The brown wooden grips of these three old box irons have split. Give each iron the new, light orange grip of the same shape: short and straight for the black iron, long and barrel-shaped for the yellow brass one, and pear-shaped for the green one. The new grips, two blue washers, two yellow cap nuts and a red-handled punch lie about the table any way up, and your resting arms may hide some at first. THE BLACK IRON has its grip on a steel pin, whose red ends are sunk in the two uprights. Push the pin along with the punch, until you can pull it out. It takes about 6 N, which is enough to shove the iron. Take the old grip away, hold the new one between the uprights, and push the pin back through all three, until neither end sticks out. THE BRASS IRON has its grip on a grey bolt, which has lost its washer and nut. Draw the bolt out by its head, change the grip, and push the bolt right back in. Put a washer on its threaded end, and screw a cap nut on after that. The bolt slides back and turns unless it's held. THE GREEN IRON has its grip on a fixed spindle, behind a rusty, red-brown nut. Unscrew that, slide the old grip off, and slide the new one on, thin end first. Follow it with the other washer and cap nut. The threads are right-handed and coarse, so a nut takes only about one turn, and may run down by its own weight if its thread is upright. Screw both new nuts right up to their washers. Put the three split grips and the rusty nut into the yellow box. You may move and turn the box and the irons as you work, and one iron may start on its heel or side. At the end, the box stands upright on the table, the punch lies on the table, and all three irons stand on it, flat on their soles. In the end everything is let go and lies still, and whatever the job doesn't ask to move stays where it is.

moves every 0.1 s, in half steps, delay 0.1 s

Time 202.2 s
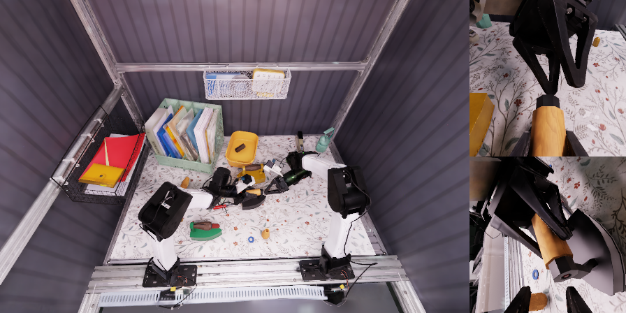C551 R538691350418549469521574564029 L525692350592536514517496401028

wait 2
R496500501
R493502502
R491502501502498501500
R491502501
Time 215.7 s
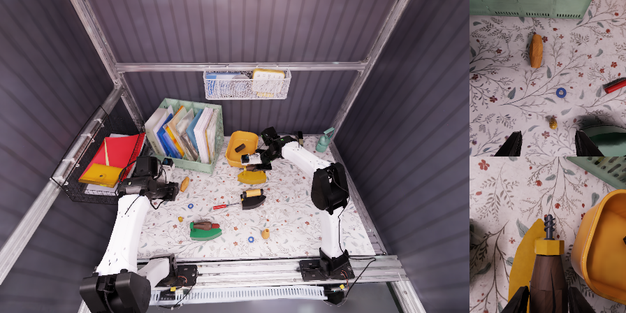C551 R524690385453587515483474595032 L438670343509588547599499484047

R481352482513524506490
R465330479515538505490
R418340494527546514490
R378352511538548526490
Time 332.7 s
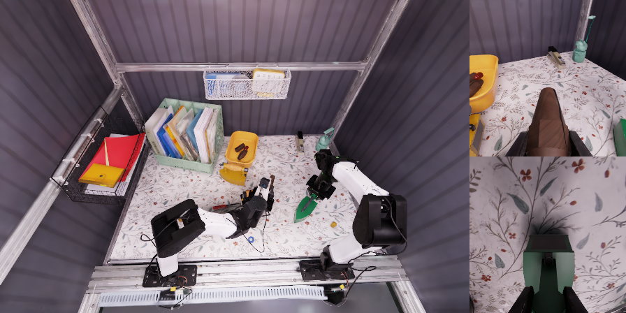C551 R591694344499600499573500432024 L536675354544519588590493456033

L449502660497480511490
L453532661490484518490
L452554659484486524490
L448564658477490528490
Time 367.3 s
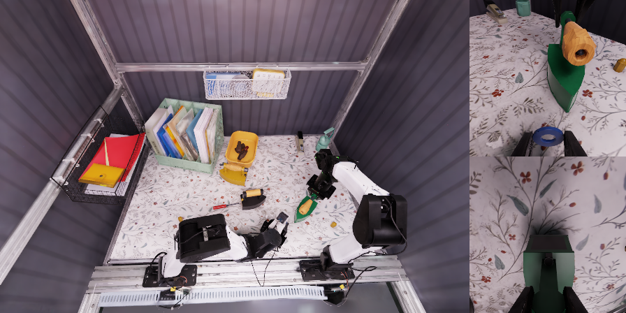C551 R592694344500600499573500432024 L558702320567532567571497430026

L562414538527494473500
L540416539518494474500
L519428533513494479500
L511442526510494482500
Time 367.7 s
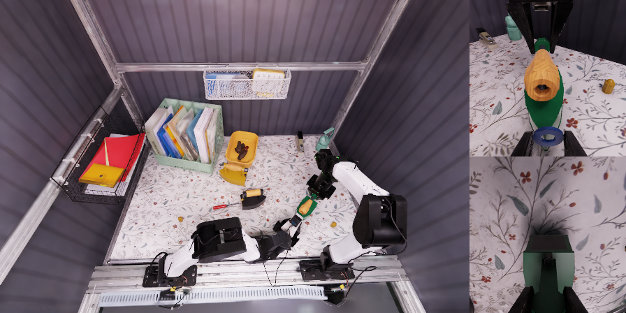C551 R592694344500600499573500432024 L569699321570520569570501429026

L509448519507494483500
L509450517507496483500
L509450517507496483500
L509450517505496483500
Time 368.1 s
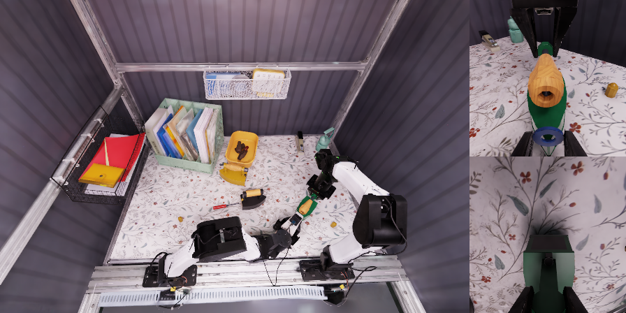C551 R592694344500600499573500432024 L569698322569519570571501429026

L508454515505496485500
L505466512503498489500
L501480504502498492500
L500488500
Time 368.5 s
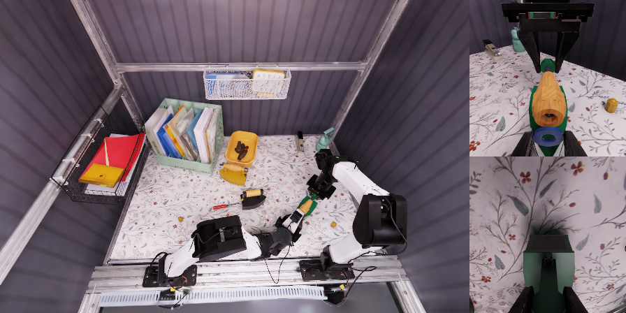C551 R592694344500600499573500432024 L570693324569513571572498430026

L500492500
L501496498
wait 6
L504498501
L505498504
L508498507
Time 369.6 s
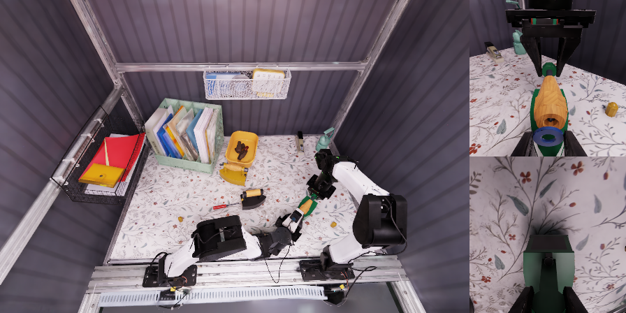C551 R592694344500600499573500432024 L570692325569512571572498431026

L508500507
L505506506
L501512504
L499516504
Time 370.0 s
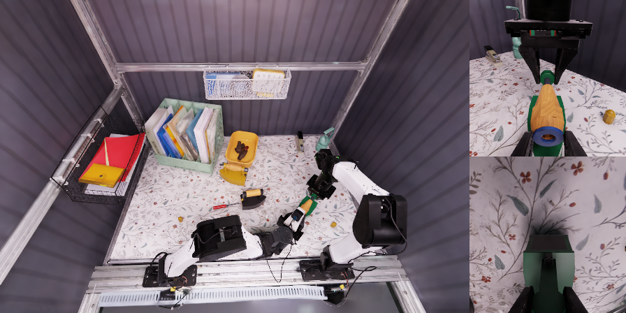C551 R592694344500600499573500432024 L571690325569510572572496431026

L499516504
L499516504
L499514502
L502512501
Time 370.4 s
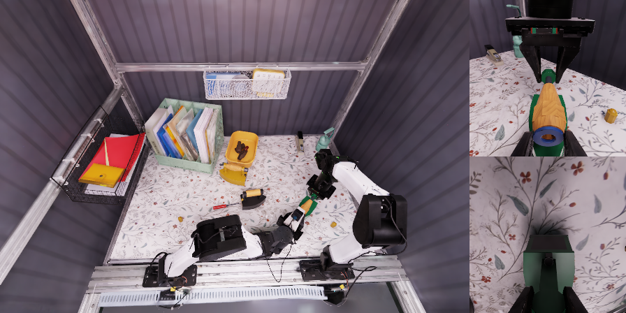C551 R592694344500600499573500432024 L571690325569511572572497431026

L502510499
L502508499
L500508500
L500506500
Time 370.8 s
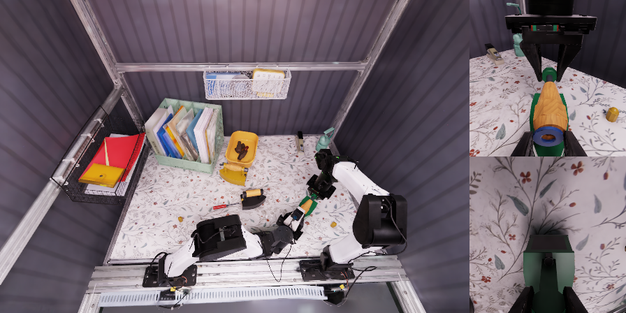C551 R592694344500600499573500432024 L571691326569511572572497431026

L500506500
L501506498
L501506498
hold
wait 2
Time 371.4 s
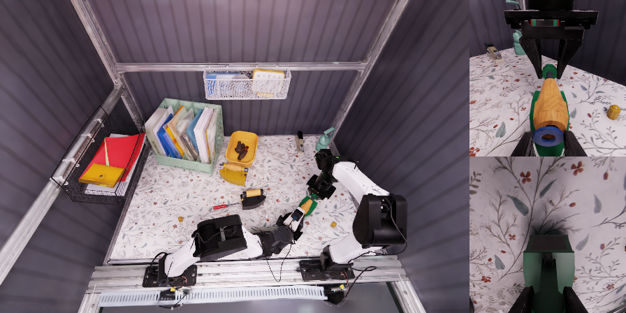C551 R592694344500600499573500432024 L571692326569512572572498431026

hold
hold
hold
L501498496
L504498493
L504498493
L501498496
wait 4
L501500498
L502500499
L505500504501500498500
L505498510
L507498512501498496500
L509496513
L507494511
L505494510
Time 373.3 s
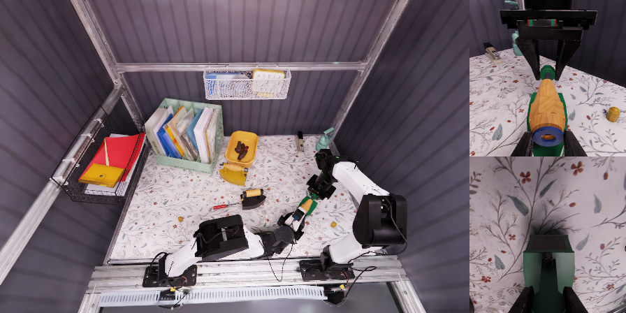C551 R592694344500600499573500432024 L572692326569511572573497431026

L501496509
L500498508
L500500508
L500500508
L500498506486500483500
L503498505470500468500
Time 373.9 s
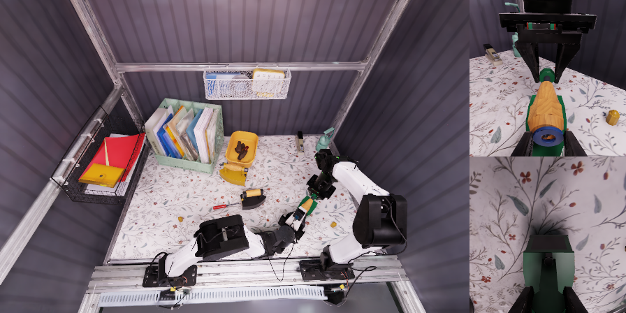C551 R592694344500600499573500432024 L573691326569510572573496431026

L505496506457502456500
L505494504447504446500
L507496504445506441500
L508498502441508440500
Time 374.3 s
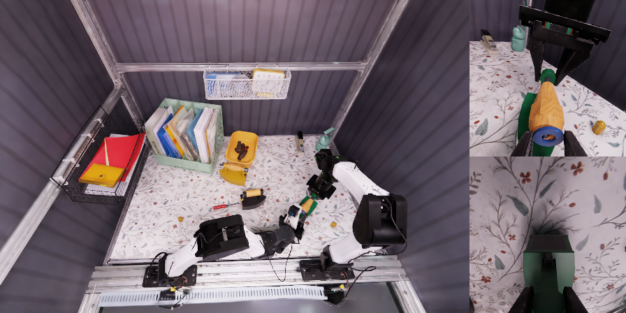C551 R592694344500600499573500432024 L572691327569510572571470436026

L505498504441508438500
L505500506441510438500
L502502507441512438500
L502500507441512438500
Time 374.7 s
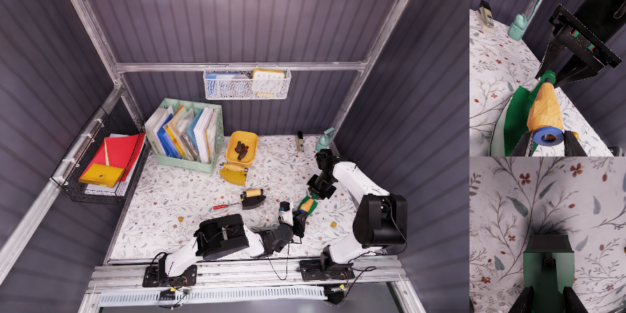C551 R592694344500600499573500432024 L572691328571508569557436449026

L501500509441512438500
R496500499 L501498509440512438500
R497500497 L501496509441510438500
R495500496 L501494509441510438500
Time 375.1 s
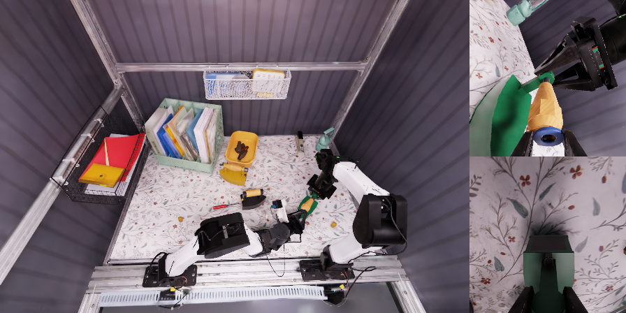C551 R592694345500600500573500432024 L571691329575505566533411469026

R495500496 L501496509445510441500
R493500496 L502498507446510444500
R493500496 L502502507460508459500
R493500496 L501500502475506473500
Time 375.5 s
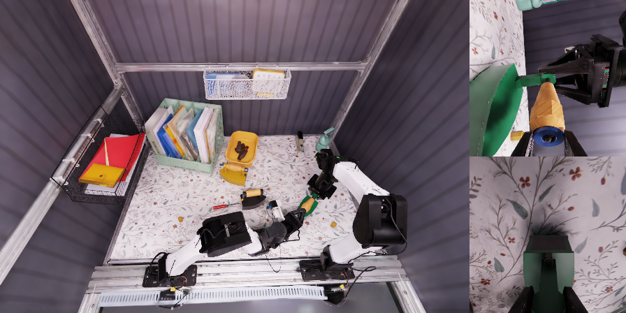C551 R593694345501600500573500432024 L571693331577501564507400493026

R493500496 L501498498486504485500
R493500496 L498498499492502491500
R493500496 L498498499495502494500
R495500496
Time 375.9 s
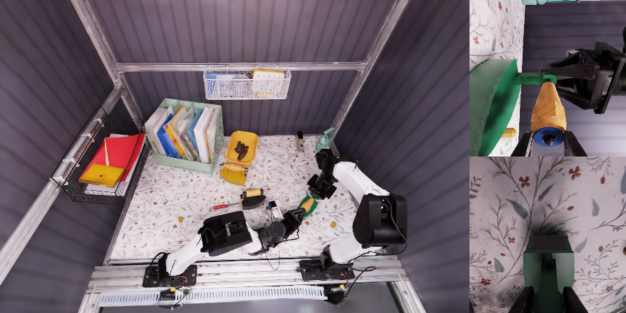C551 R593694345501600500573499431024 L571693331578500563499400501026

R495500496
R495500496
R495500496
R497500497
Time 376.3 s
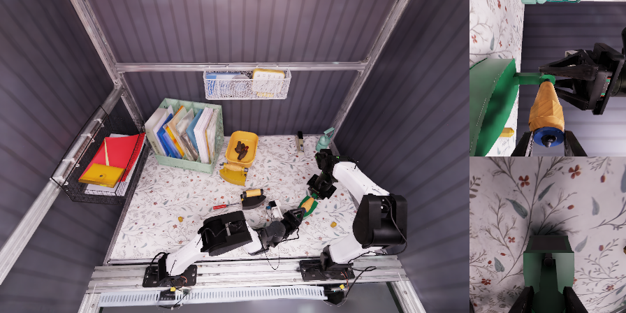C551 R592694344501600500572499431024 L571693331578499563497400502026

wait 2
L500502500
L501502502
L505502506
L508504509
L511502512500502500500
L515500513
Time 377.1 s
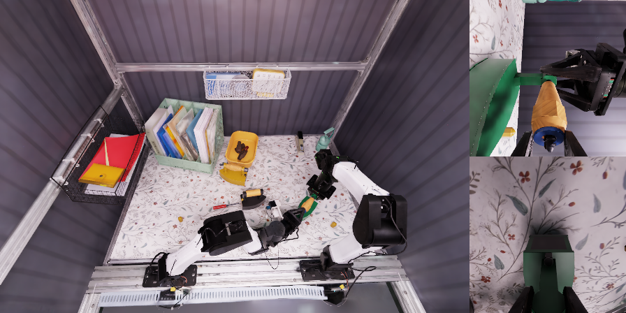C551 R592694344500600499573500432024 L571694332578499562497400502026

L514500515
L516502515
L515502511
L514502510
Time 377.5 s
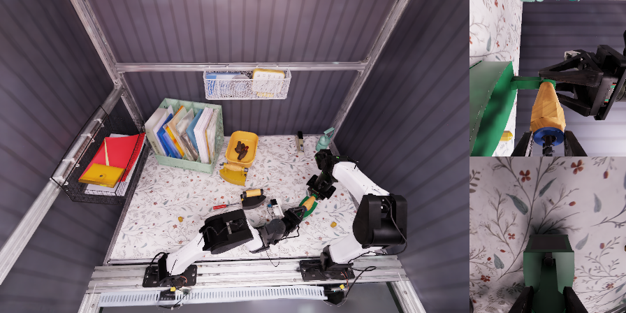C551 R592694344499600499573500432024 L573693333579498561496400502026

L510502509
L510502509
L510502509
L510502509
L510502509
L510502509
L510502509
L510502509
L508502509
L508502509
L508502509
L508502509
L508502509
L508502509
L508502509
L505500504500500500500
L502498499
L501500496
L501502496
L501502496500500500514
L501502496500500500514
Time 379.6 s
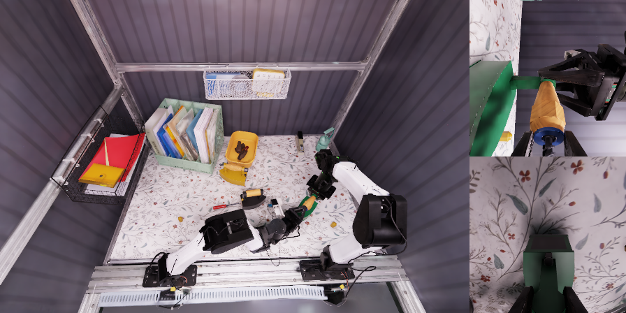C551 R592694344499600499573500432024 L573693333579498561496400502028

L501502496500500500509
hold
hold
hold
L491496489
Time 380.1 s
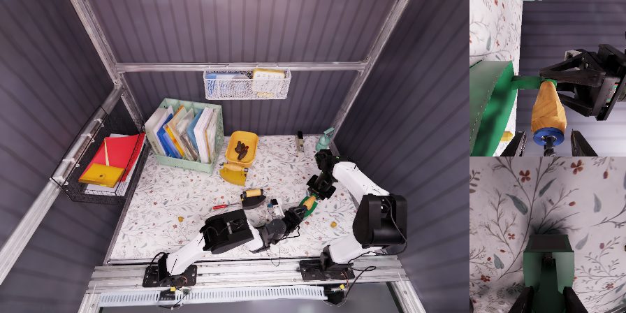C551 R592694344499600499573500432024 L573694333579498561496400502039

L480490483501498496500
L454504471503500511508
L434510457503502526508
L395494466506502550505
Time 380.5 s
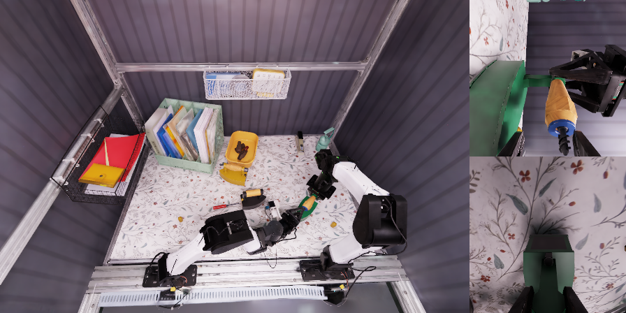C551 R592694344499600499573500432024 L569698331579502561500400503045

L365482482509502567500
L342476496508504578500
L328488502505506585500
L316516500501508592500
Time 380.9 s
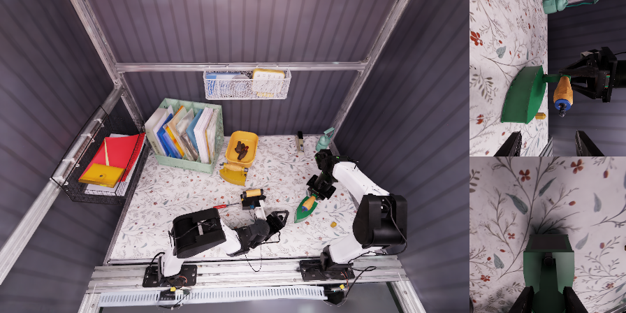C551 R592694344499600499573500432024 L548692328577522560527404501047

L307542489494510601500
L299558481486512602500
L292564474479512602500
L285566472472510600500
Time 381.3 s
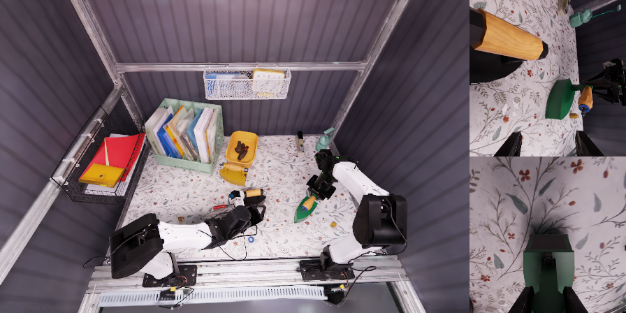C551 R592694344499600499573500432024 L522686330564548560559420501047

L280566466464508598500
L285556466456504589500
L292540464451500579500
L296538463444492567500
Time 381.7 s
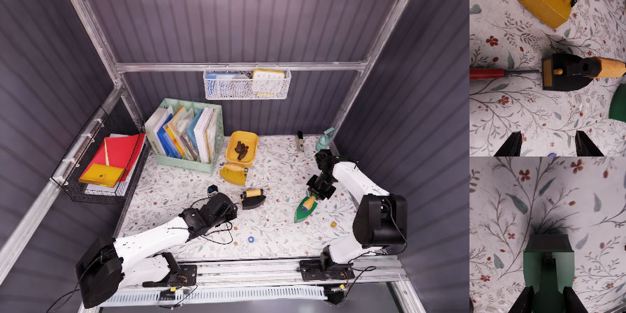C551 R592694344499600499573500432024 L492691332537577552585449513047

L299538460438486559500
L307542460434476545500
L315542462429470533500
L340544464433468519500
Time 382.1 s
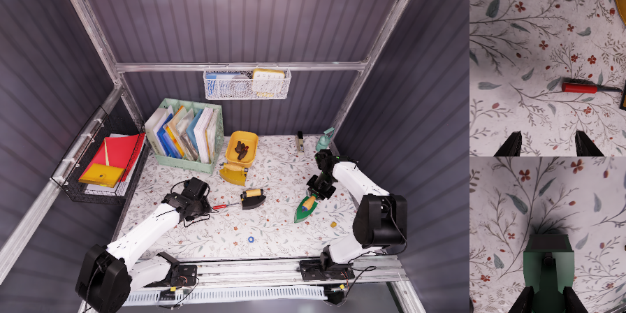C551 R592694344499600499573500432024 L461696334509594533589478540047

L362540464441470509500
L409526464455480503500
L438516469468486501500
L473502471479496500500
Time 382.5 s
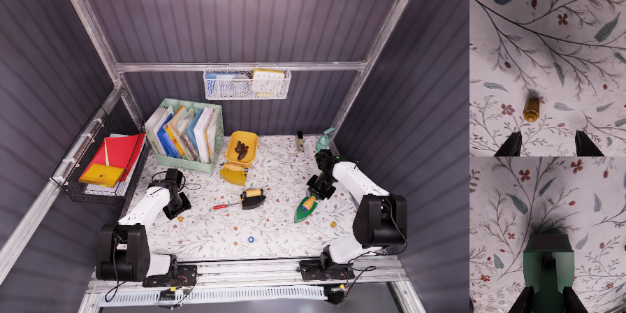C551 R592694344499600499573500432024 L438704334499600508578496562047

L490496472485502500500
L496492474490504499500
L496492474492504500500
L496492474491502501500
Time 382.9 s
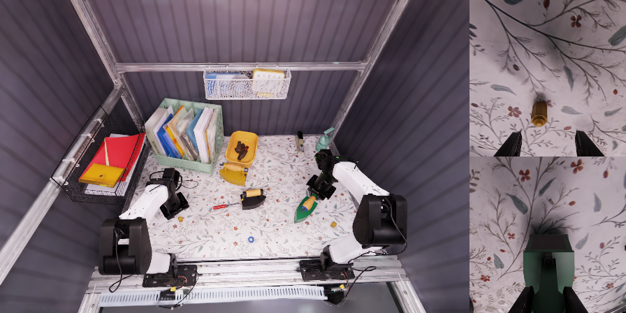C551 R592694344499600499573500432024 L436705334500600504578497563047

L497492474491502501500
L497492476491502501500
L496492484
L497492491
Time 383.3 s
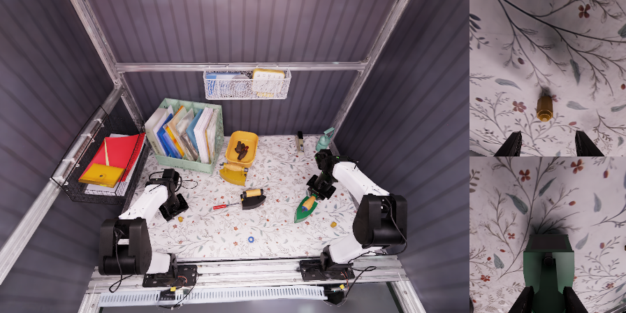C551 R592694344499600499573500432024 L436705331501600501578499562047

L497494497
hold
hold
hold
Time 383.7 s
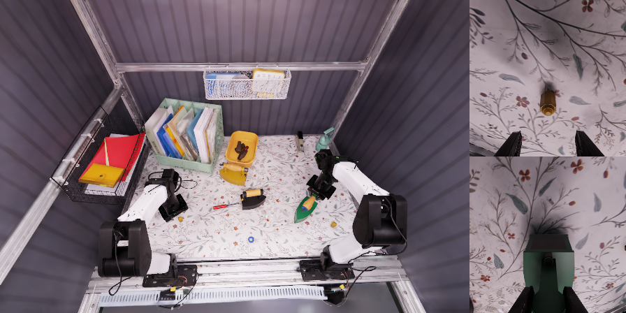C551 R592694344499600499573500432024 L436704330501600500579500562047

hold
L499510510506496502500
L499522518508494500500
L499544516508492500500
L501568504502490501500
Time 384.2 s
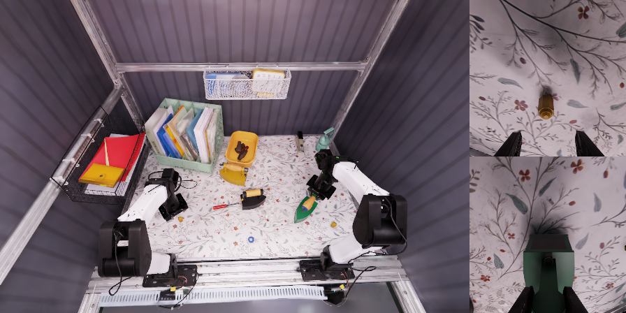C551 R592694344499600499573500432024 L436705332500600503578498562047

L500574494496492501500
L500568492496494501500
L499546496
L499532496498496499500
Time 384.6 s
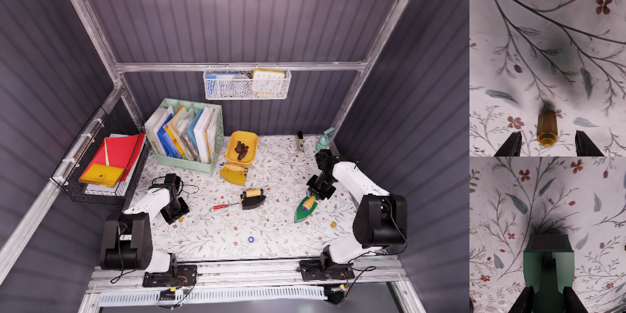C551 R592694344499600499573500432024 L436713331500600501577499564047

L501522496
L500520494
L502518492
L502516492
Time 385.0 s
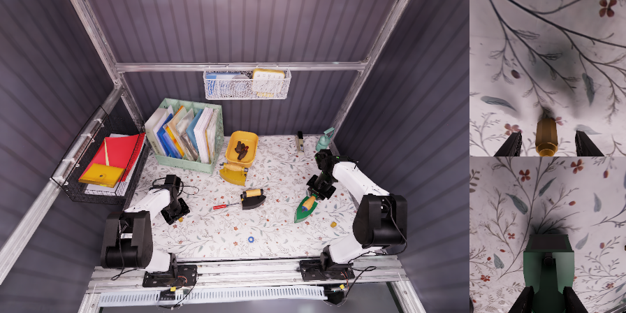C551 R592694344499600499573500432024 L436715331500600502577499564047

L503516490
L503516490
L501516490496496499465
L502510492498498499465
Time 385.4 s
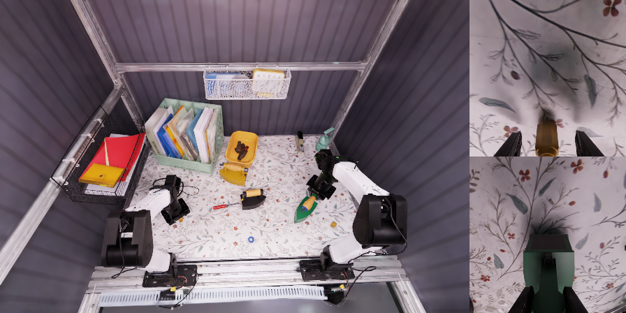C551 R592694344499600499573500432024 L436716331500600501576499565039

L501504498500498500481
L502502499500500500494
L501502498500500500494
L501502498500500500494
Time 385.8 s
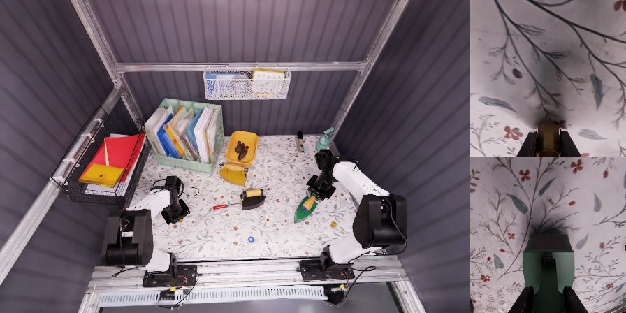C551 R592694344499600499573500432024 L436716330500600500576500565019

L502488486494500500504
L501476475490500499500
L512450493503510503500
L523426513517518507500
L570422532541544508500
L611432534560564510500
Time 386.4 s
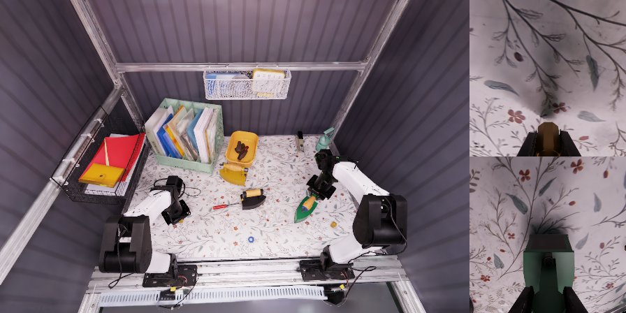C551 R592694344499600499573500432024 L439711329499600503580499561019

L650448521570578505500
L665458515576580496500
L678452521582570483500
L690440529588564470500
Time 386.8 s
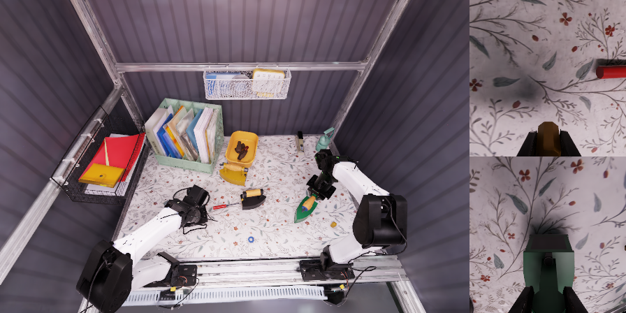C551 R592694344499600499573500432024 L464705327507594532598488516019

L700428530587550455500
L706416529585540442500
L701410526577528433500
L699408521570520429500
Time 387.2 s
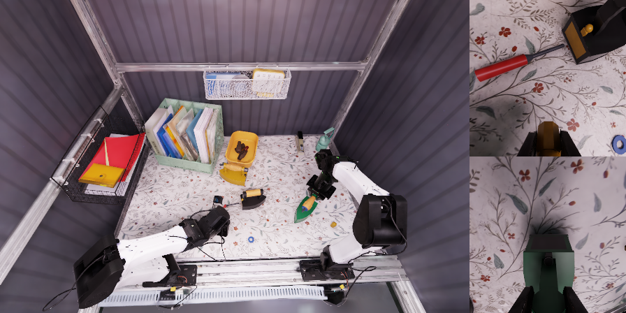C551 R592694344499600499573500432024 L494703324536576555593474475019

L691402518561510422500
L686396515557504417500
L683394512549498415500
L682392507546494412500
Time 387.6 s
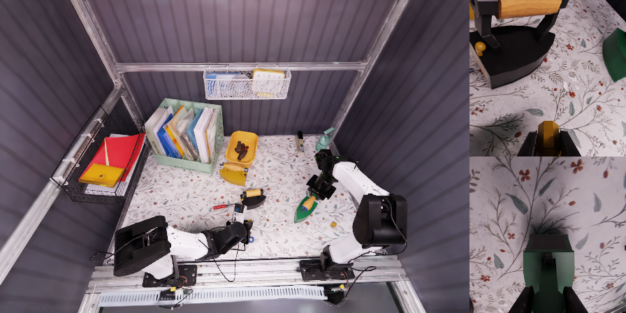C551 R592694344499600499573500432024 L519703321557552563582463457019

L694384507539490407500
L694388503535488406500
L675404503525490418500
L651424504518494432500
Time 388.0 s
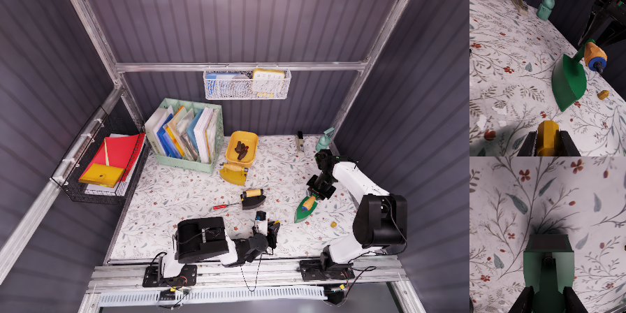C551 R592694344499600499573500432024 L549700319569522569568447450019

L599434520513494452500
L559440533510492467500
L525450527506494479500
L515460519507496483500
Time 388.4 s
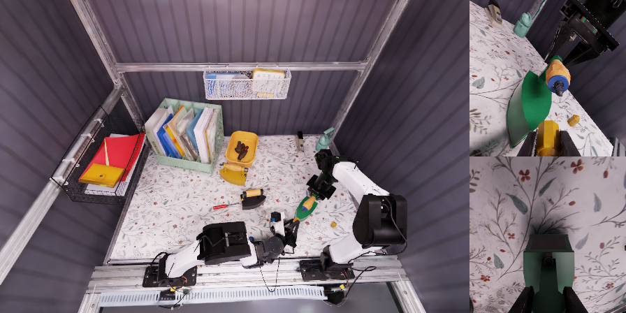C551 R592694344499600499573500432024 L564696321570505571557436448019

L509470513506496487500
L508474509505498489500
L508472507505498491500
L508472507505498489500
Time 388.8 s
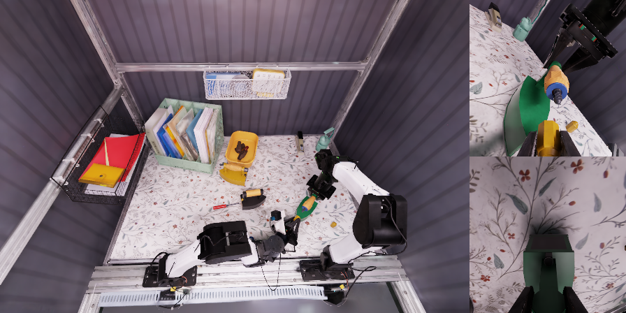C551 R592694344499600499573500432024 L565695322569503572556435449019

L506476506505498491500
L503484505504500495500
L501494504
hold
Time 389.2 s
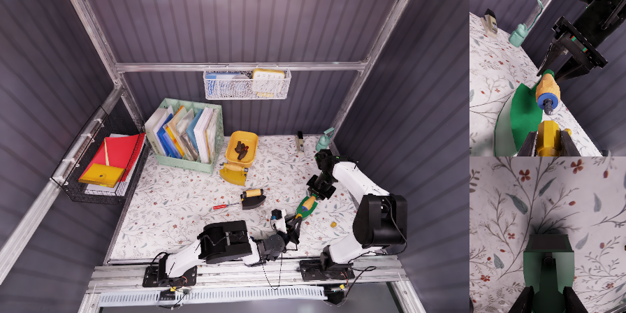C551 R592694344499600499573500432024 L566691323569499573554434448019

hold
L503500497
L503502497
hold
L504502501
L505502504500500500500
L508502507501498498500
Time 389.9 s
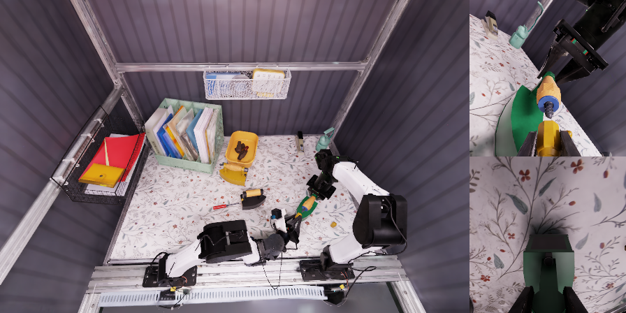C551 R592694344499600499573500432024 L566691323568498573554434448019

L512506510
L508506509
L503504509
L500504506
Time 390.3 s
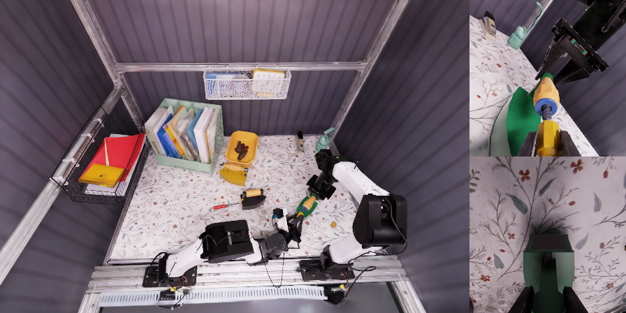C551 R592694344499600499573500432024 L567691324568497573553434448019

L501504504
L501506502
L499506502
L499506502
L499506502
L500506500
L500506500
L501504498
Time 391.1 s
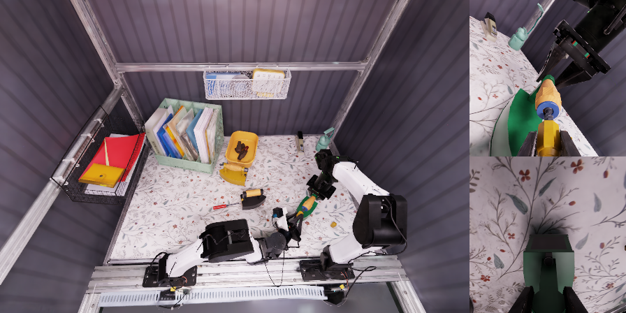C551 R592694344499600499573500432024 L567691325568497574554434448019

hold
hold
hold
hold
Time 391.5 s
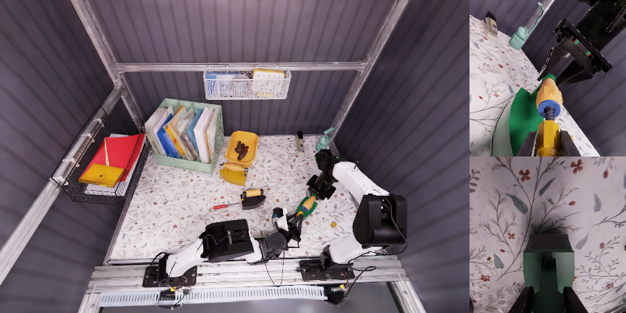C551 R592694344499600499573500432024 L567691325568498574554434448019

L503500497
L506498494
L506498494501502498500
L504498495
L503498497
L503496497
L503496497
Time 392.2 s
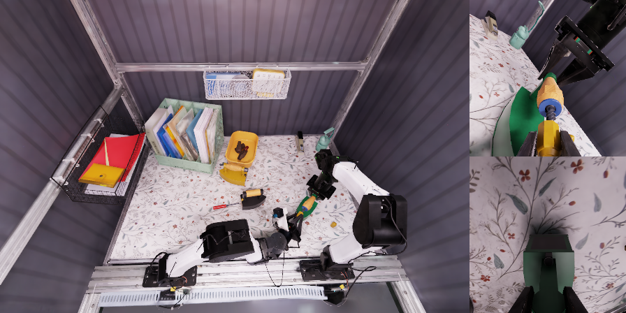C551 R592694344499600499573500432024 L568692325568498574554434448019

L501494496
L501494496
L501494498
L501494498
L501494498
L501496498
hold
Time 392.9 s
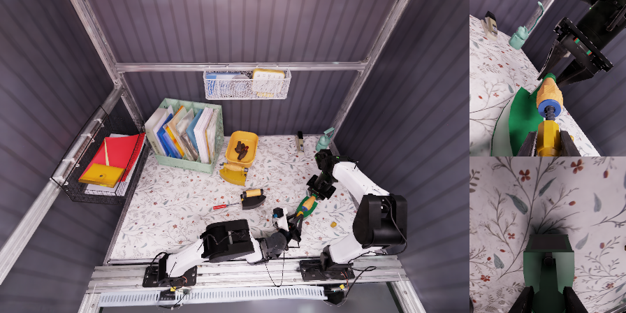C551 R592694344499600499573500432024 L568692325568497574554434448019

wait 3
L502500499
L504498499
L507500504501498498500
L507500511
